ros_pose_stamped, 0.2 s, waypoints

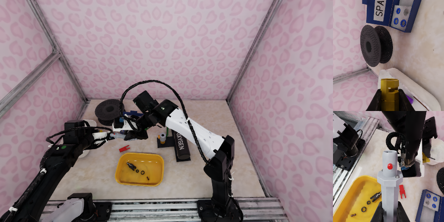R 235 122 277, -14 74 -66, 95 30 13, 17. L 311 298 184, 75 -4 -66, -66 -11 -74, 23. Camera -105 -28 828, 66 -4 -75, -2 -100 3
right_pose: {position: {x: 0.2351, y: 0.1223, z: 0.2775}, orientation: {x: -0.518, y: -0.750, z: -0.287, w: 0.293}}
right_gripper: {position: 0.0168}
left_pose: {position: {x: 0.3114, y: 0.2982, z: 0.1838}, orientation: {x: -0.673, y: 0.615, z: -0.316, w: 0.262}}
left_gripper: {position: 0.0227}

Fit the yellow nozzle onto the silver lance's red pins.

right_pose: {position: {x: 0.2345, y: 0.1226, z: 0.2630}, orientation: {x: -0.527, y: -0.751, z: -0.267, w: 0.294}}
right_gripper: {position: 0.0000}
left_pose: {position: {x: 0.2455, y: 0.2900, z: 0.2078}, orientation: {x: -0.492, y: 0.719, z: -0.249, w: 0.423}}
left_gripper: {position: 0.0000}
